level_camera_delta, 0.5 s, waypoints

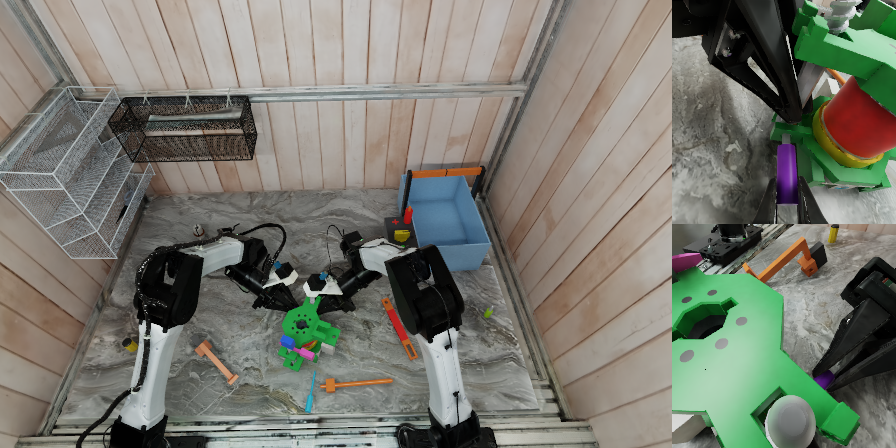R -77 843 408, -78 49 -38, -43 3 90, 12. L -135 867 430, 80 41 -44, -34 -29 -89, 13. Camera 903, -2 78 63, 100 3 0

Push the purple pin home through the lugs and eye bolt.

R499498501501500501488 L509498497498500499487
